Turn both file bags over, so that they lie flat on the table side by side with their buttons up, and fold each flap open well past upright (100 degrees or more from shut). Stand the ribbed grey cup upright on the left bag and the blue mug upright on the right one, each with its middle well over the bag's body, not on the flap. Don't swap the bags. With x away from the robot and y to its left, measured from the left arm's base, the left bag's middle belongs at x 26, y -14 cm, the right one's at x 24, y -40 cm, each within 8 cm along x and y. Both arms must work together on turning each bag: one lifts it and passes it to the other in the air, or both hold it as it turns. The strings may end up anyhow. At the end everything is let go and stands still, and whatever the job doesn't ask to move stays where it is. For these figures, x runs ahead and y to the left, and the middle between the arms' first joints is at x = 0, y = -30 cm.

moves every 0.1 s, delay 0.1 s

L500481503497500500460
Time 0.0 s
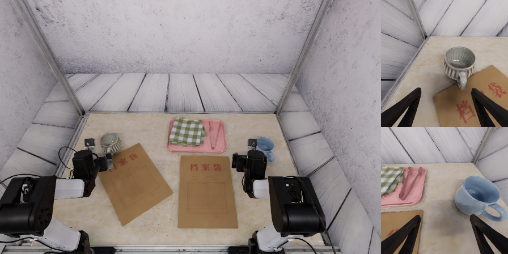C549 R563701387511547588599496490089 L394701383480546586598507519088

L499461505495501500460
L498460513488502499471
L498472518482503499491
L498502515472503498495
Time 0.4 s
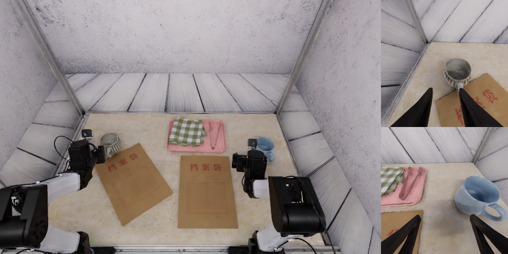C549 R563701387511547588599496490089 L393685390481547586598507518041

L498524508465504498500
L499528498471503499500
L499521496474504499500
L499515497477504499500
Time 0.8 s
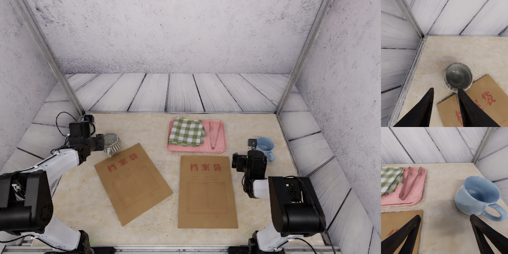C549 R563701387511547588599496490089 L393688395483566573598509515041

L498508504479503499500
L498506501485503499500
L499508496486502499500
L499508496486502499500
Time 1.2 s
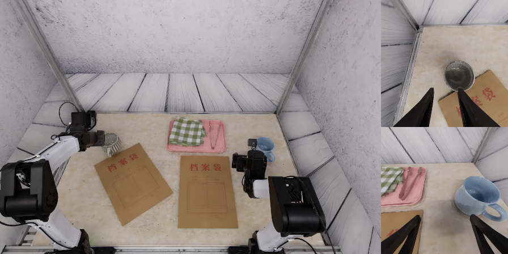C549 R563701387511547588599496490089 L392690397485577562599510511041

L499505501486502499500
L498503503487503499500
L498504501486503499500
L498505498488502499500
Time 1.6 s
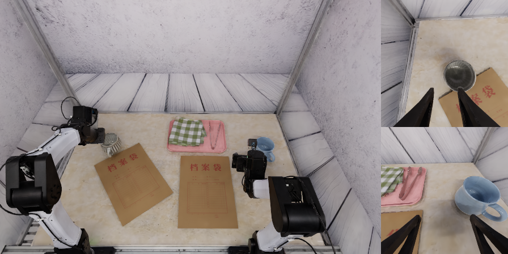C549 R563701387511547588599496490089 L392690400486582555599510509041

L499505495491502499500
L500505492493501499500
L500503493495501499500
L499501496497501500500
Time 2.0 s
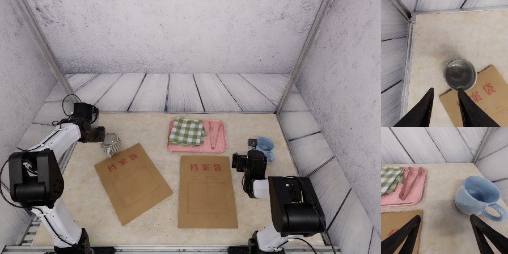C549 R563701387511547588599496490089 L392691400487586549599510508041

L499500498
hold
hold
hold
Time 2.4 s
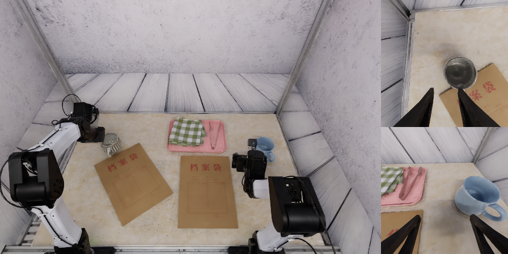C549 R563701387511547588599496490089 L392691399488587548599510507041

hold
hold
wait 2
L498509506
L497519512
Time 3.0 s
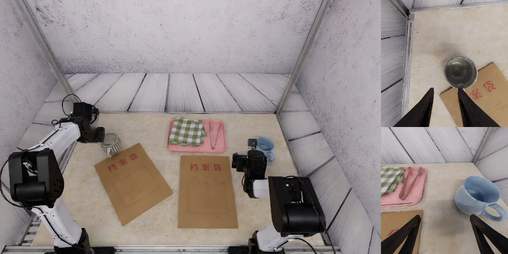C549 R563701387511547588599496490089 L392692399488587547599510507041

L496525516
L496523518
L496516517
L497506514504500500500
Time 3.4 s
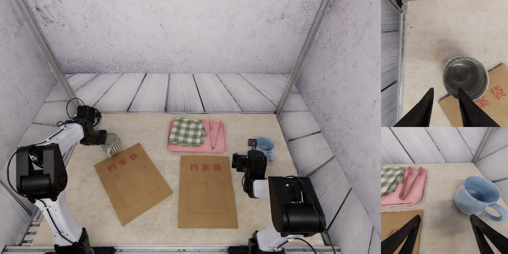C549 R563701387511547588599496490089 L391701402488589544599510506041

L498503513504500500500
L498502513503500500500
L498504512503500500500
L498506510
